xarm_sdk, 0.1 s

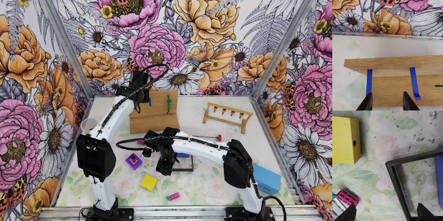R 192 55 92, -3 1 -100, 94 -33 -3, 72. L 493 197 262, 71 11 -69, 10 -99 -5, 36. Camera -134 67 880, 65 -1 -76, -1 -100 0
right.set_servo_cartesian([192.3, 54.9, 91.6, -178.2, 0.3, 70.6])
right.set_gripper_position(657)
left.set_servo_cartesian([493.0, 197.0, 261.8, -176.1, -46.1, 3.0])
left.set_gripper_position(330)

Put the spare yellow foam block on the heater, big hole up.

right.set_servo_cartesian([175.0, 81.6, 96.0, -179.6, -0.5, 65.7])
right.set_gripper_position(655)
left.set_servo_cartesian([493.1, 197.2, 261.9, -176.2, -46.2, 3.1])
left.set_gripper_position(331)
